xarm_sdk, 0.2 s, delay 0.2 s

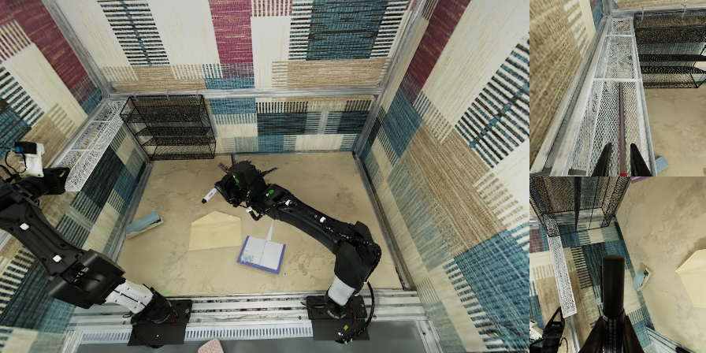R 328 87 289, 52 73 -44, -32 -32 -89, 16. L 317 540 404, 90 7 -43, 5 -100 -6, 17. Camera -132 -74 906, 63 1 -78, -2 -100 -2
right.set_servo_cartesian([328.3, 86.7, 289.0, -116.5, 4.0, -37.5])
right.set_gripper_position(143)
left.set_servo_cartesian([317.0, 540.1, 404.5, -172.1, -64.5, -4.5])
left.set_gripper_position(159)

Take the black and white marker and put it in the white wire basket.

right.set_servo_cartesian([328.5, 86.8, 287.4, -116.6, 4.1, -37.5])
right.set_gripper_position(0)
left.set_servo_cartesian([294.9, 491.6, 432.1, -177.8, -64.9, -0.9])
left.set_gripper_position(232)
